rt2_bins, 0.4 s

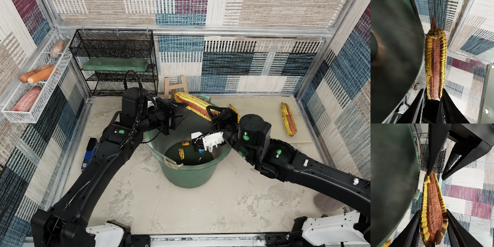R 310 -2 349, 85 50 -17, 9 18 98, 47. L 332 86 344, 56 -78 -29, 37 -8 93, 32. Camera -147 94 885, 62 -2 -79, -2 -100 1

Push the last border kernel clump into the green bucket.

0 147 104 130 150 141 113 247 122 138 129 133 122 126 167
